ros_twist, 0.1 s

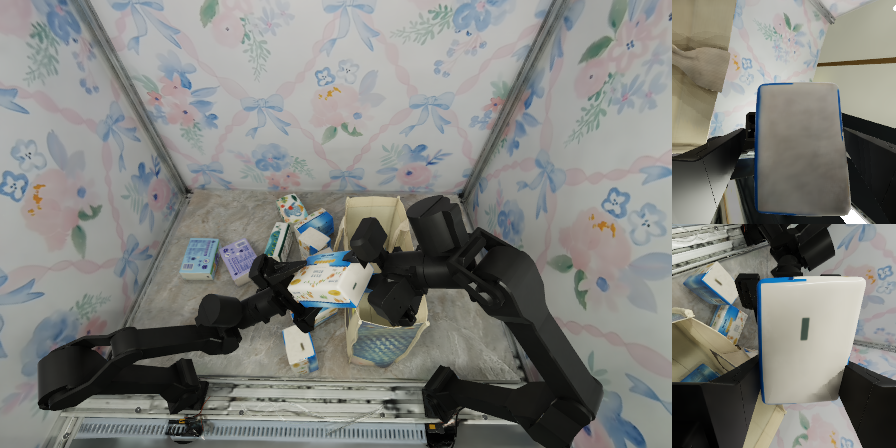R 144 -83 407, 30 74 -60, 27 54 80, 52. L 150 -8 351, 20 -85 49, 28 53 80, 86. Camera -126 -51 867, 63 1 -77, 3 -100 1

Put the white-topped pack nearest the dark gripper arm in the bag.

right_twist: {linear: {x: 0.035, y: -0.039, z: 0.005}, angular: {x: -0.08, y: 0.10, z: -0.42}}
right_gripper: {position: 0.011}
left_twist: {linear: {x: -0.010, y: 0.042, z: -0.020}, angular: {x: -0.03, y: 0.02, z: 0.03}}
left_gripper: {position: 0.086}
